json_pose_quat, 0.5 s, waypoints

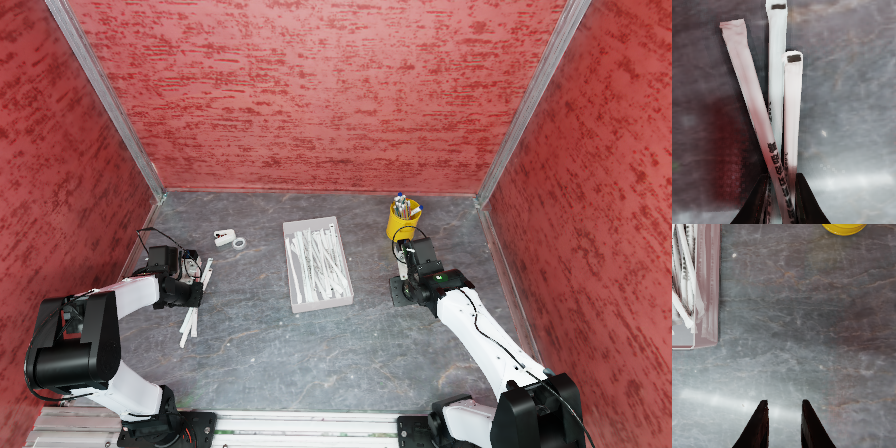R 293 -224 135, 47 10 -88, 21 -98 0, 20. L 324 331 17, 39 -6 -92, -8 -100 3, 17. Camera -121 -55 894, 63 0 -78, 1 -100 1
{"right": {"position": [0.293, -0.224, 0.135], "rotation": [0.024, -0.964, -0.101, -0.244], "gripper": 0.020}, "left": {"position": [0.324, 0.331, 0.017], "rotation": [0.022, 0.979, -0.034, 0.201], "gripper": 0.017}}

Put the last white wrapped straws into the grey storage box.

{"right": {"gripper": 0.021}, "left": {"position": [0.335, 0.335, 0.064], "rotation": [0.005, 0.971, -0.037, 0.236]}}
